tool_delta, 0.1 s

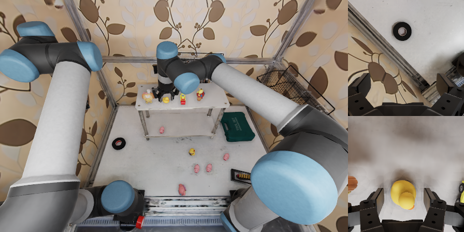R -38 508 556, -5 98 21, 97 0 23, 53. L -401 441 454, 0 100 -1, 73 -1 -68, 85. Camera 880, 1 76 65, 100 -1 0

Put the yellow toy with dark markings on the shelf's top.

R481501475500503500500
